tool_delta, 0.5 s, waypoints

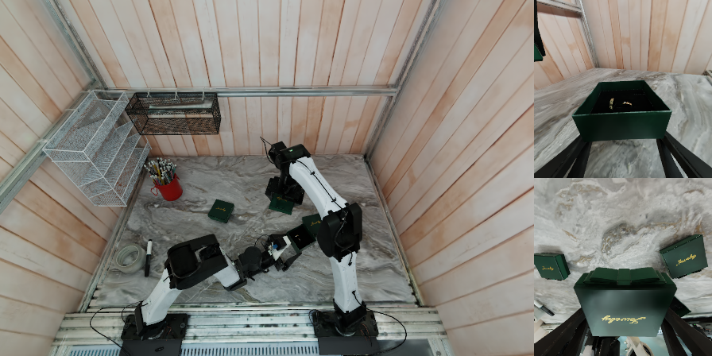R 49 741 488, -9 100 2, 95 10 -28, 84. L 82 846 363, 86 10 51, 50 9 -86, 79. Camera 913, -1 78 63, 100 1 0

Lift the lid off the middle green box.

R519496627487495463497 L501500500500500500497
